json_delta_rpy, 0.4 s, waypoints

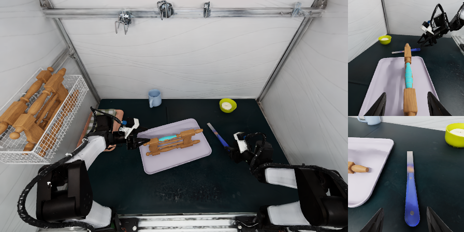R 343 -250 61, 78 41 -47, 45 -89 -4, 57. L 337 180 192, 25 -94 -22, -97 -25 -2, 57. Camera -58 59 795, 64 -1 -77, -2 -100 0

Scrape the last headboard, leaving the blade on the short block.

{"right": {"position": {"x": 3.1, "y": -9.0, "z": -3.9}, "rotation": {"roll": -0.6, "pitch": -4.0, "yaw": -1.4}, "grip": 0.62}, "left": {"position": {"x": -3.7, "y": -1.0, "z": -8.9}, "rotation": {"roll": -0.1, "pitch": 1.7, "yaw": 0.3}, "grip": 0.62}}
